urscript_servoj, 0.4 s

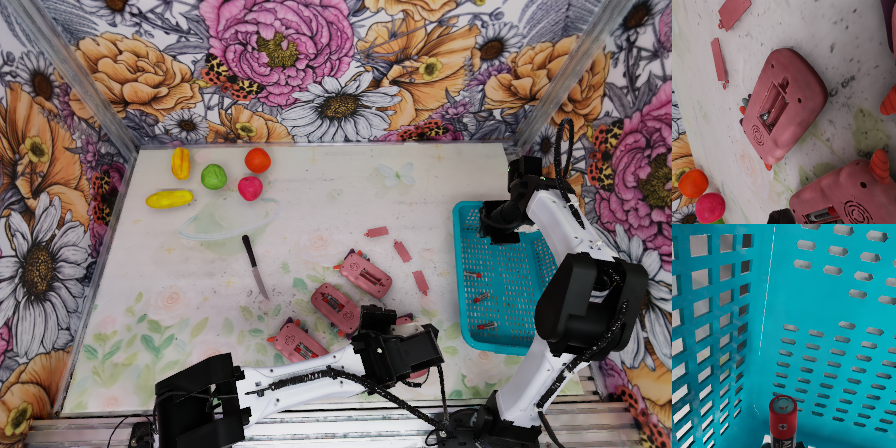R joints -11 117 92 -56 -5 77, 418 -373 69, 17 6 -98, -98 -4 -17, 9. L joints -74 115 82 -37 -44 30, 230 -86 96, 74 -5 -67, -67 8 -74, 0. Camera 31 6 843, 48 -2 -88, -3 -100 1
servoj([-0.1933, 2.0390, 1.5982, -0.9780, -0.0933, 1.3372]) # right
rq_move(230) # right
servoj([-1.2903, 2.0002, 1.4347, -0.6486, -0.7767, 0.5160]) # left
rq_move(255) # left

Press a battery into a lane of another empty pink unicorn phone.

servoj([-0.1801, 2.0319, 1.8966, -1.3242, -0.0894, 0.9600]) # right
rq_move(255) # right
servoj([-1.2639, 1.7892, 1.1530, -0.3032, -0.6325, 0.8849]) # left
